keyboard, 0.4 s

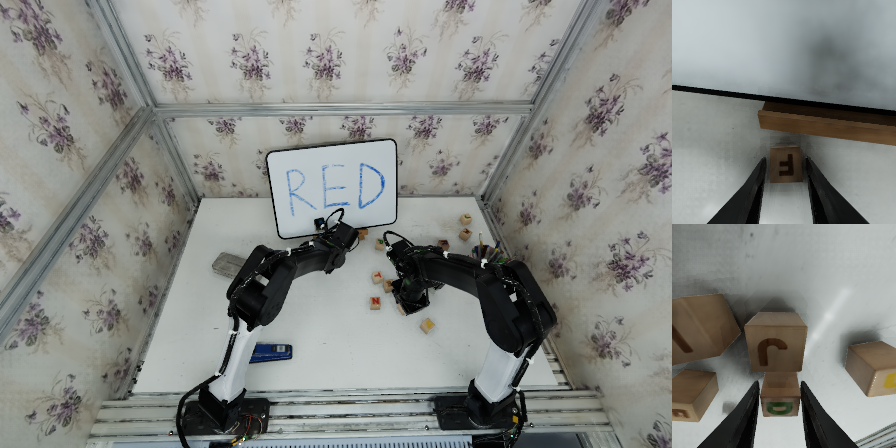R 210 855 409, -1 100 0, 43 0 -90, 37. L -34 844 600, -19 74 64, 95 -2 31, 38. Camera 875, 1 76 65, 100 -1 0

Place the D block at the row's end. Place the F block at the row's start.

R> r18 i3 j2 x19 L> d1 r20 i2 l1 x19
